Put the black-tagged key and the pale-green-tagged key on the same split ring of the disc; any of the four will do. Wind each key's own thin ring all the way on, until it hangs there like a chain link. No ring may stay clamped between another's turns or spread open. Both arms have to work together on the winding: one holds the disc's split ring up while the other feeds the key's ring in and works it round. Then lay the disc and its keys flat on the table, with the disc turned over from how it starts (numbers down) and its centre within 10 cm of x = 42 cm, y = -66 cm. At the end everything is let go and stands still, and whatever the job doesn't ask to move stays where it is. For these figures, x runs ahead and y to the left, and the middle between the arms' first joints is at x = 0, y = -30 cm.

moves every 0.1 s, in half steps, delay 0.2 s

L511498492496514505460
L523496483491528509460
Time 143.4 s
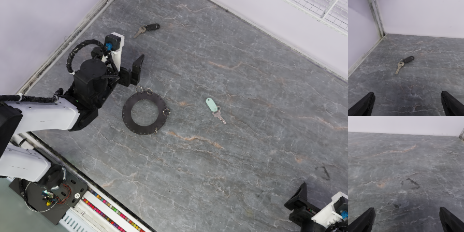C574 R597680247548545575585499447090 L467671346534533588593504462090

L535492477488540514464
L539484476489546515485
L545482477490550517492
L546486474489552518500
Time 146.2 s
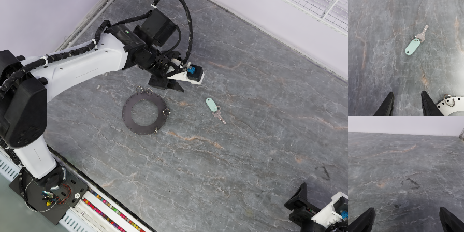C574 R597680247548545575585499447090 L509675321558581489463514408036

L536528468516548518500
L534530468514548519500
L517522473509536516500
L512522476509534516500
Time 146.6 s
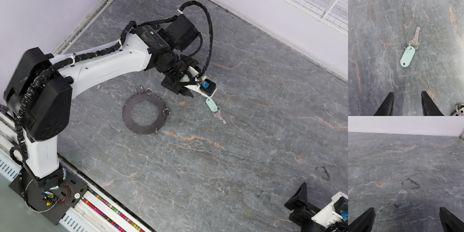C574 R597680247548545575585499447090 L517679318550585485442520421036

L507520475506530515500
L515518479506530515500
L508516477502524513500
L503516478502522513500
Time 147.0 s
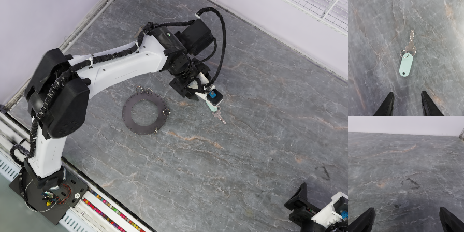C574 R597680247548545575585499447090 L522682317543589484430522432036

L497514480501518512500
L501514482501518512500
L505514479501518512500
L505514479501520512500
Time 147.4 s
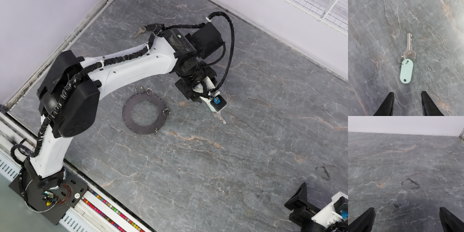C574 R597680247548545575585499447090 L524683315539590483423522440036

L503514478501520512500
L496512481498514511500
L493510483497510510500
L489508485497506510500
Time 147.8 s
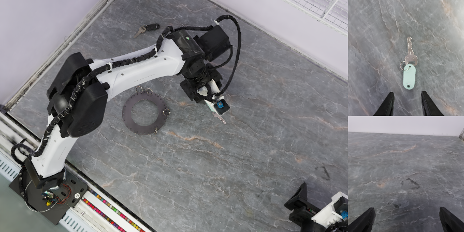C574 R597680247548545575585499447090 L527684315537591483419523446036

L491506487496506508500
L491506487496504508500
L492506486495504506500
L492506486495504506500
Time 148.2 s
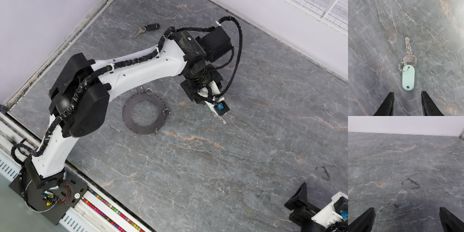C574 R597680247548545575585499447090 L527685314535592483418522448036

L495504489496504505500
L496502495
hold
hold
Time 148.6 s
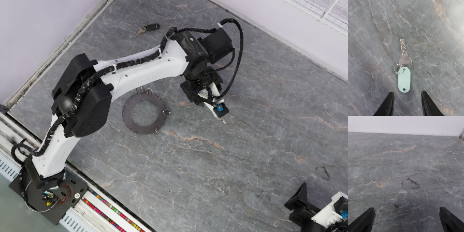C574 R597680247548545575585499447090 L526685313532593481416519449036

hold
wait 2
L506506501497500502500
L510514503493500508500
L508514501493500508500
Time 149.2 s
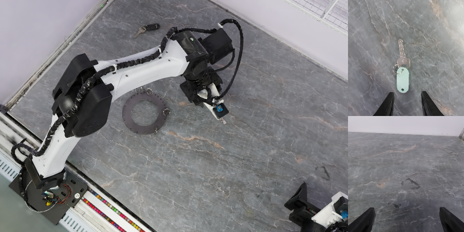C574 R597680247548545575585499447090 L526685313531593481416518449036

L505518496493500510500
L499516491491500511500
L502514493491500511500
L502516493492500513500
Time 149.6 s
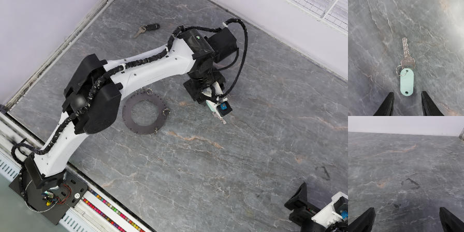C574 R597680247548545575585499447090 L528688314528593479415514449036

L499518491491500514500
L499518491491500514500
L495514489492500513500
L492508489493500510500
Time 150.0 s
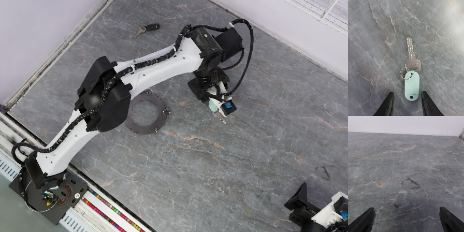C574 R597680247548545575585499447090 L530690315525594476414510449036

L488504487495500506500
L490502490496500505500
L491502491
L491502491
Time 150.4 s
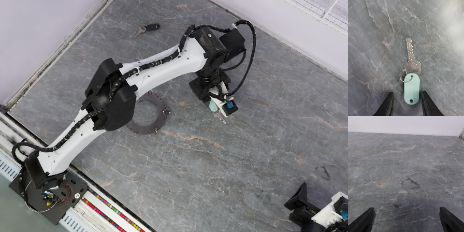C574 R597680247548545575585499447090 L530691314522594475414506449036

L494502492
L495502494
L496500495
hold
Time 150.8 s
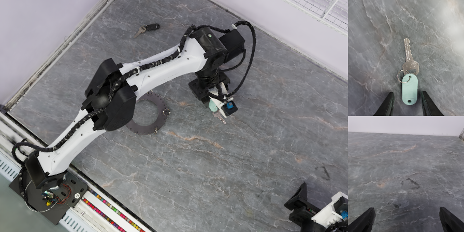C574 R597680247548545575585499447090 L530691314521594474414505449036

hold
hold
hold
hold
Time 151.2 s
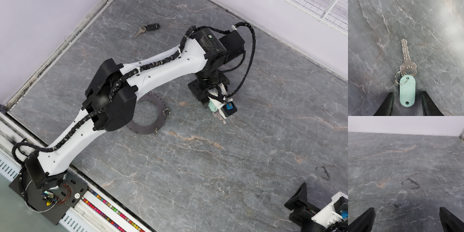C574 R597680247548545575585499447090 L529692313520594473414504449036

L500500500
L500504500
L501506502500500500494
L505502504500500497494
L506500505502500496491
L506500505502500496494
L506500505
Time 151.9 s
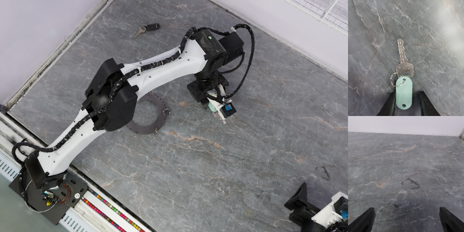C574 R597680247548545575585499447090 L528693313518594472414502449029

L509498506
L509498506
L509498506
L508498507
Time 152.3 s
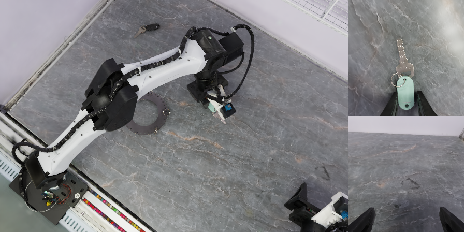C574 R597680247548545575585499447090 L528693313518594472414502449025

L506498505
L505498504
hold
hold
L498500501500500500495
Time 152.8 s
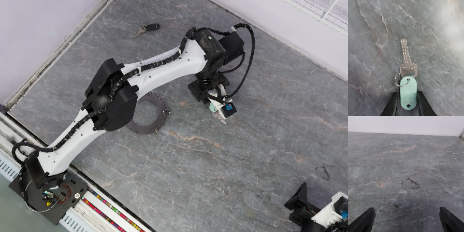C574 R597680247548545575585499447090 L529693313520594473414504449025

L498500501500500500495
hold
hold
hold
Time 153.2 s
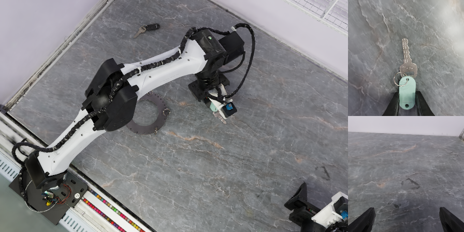C574 R597680247548545575585499447090 L530693313520594473414504449021

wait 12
L496500495498486501500
L492502493498472501500
L492502493501460502500
L502500499503452500500
L511500505506450498500
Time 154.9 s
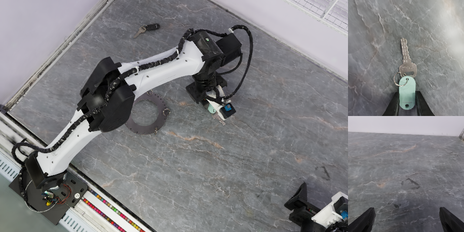C574 R597680247548545575585499447090 L527693311521594473417502444021

L514500505508448497500
L515500504508448497500
L517498503508448497500
L518498504508448497500
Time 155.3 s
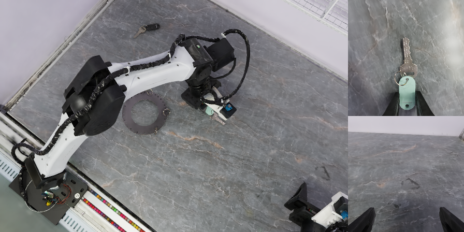C574 R597680247548545575585499447090 L525693310524594476429501429021

L518498504508446497500
L518498504508446497500
L520498503508446497500
L520498503508446497500
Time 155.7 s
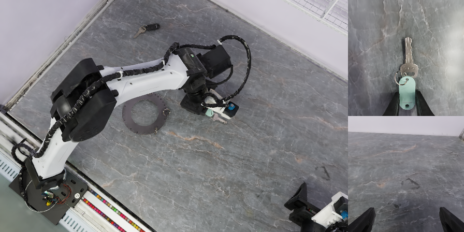C574 R597680247548545575585499447090 L524693308529594484450501413021

L518498501509446499500
L517500503509446499500
L517500503508446497500
L516500508508458497500
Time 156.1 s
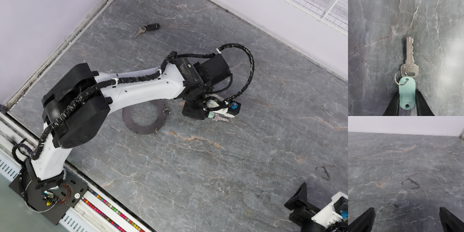C574 R597680247548545575585499447090 L524693306530595491469501405021

L515500511508472497500
L517500513508484497500
L515500514508490497500
L515500514508492497500
